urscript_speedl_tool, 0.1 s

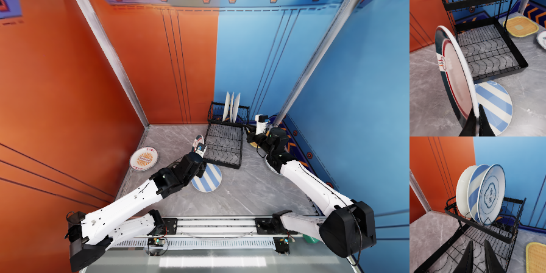R 231 479 476, -38 11 92, 92 10 37, 15. L -24 551 311, 33 59 74, 89 7 -45, 5. Camera 795, 0 76 65, 100 0 0

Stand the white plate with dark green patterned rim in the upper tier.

speedl(in_tool([0.000, 0.000, 0.000, 0.00, 0.00, 0.00]), a=5) # right
rq_move(214) # right
speedl(in_tool([-0.005, 0.002, 0.004, 0.01, -0.02, 0.01]), a=5) # left
rq_move(255) # left
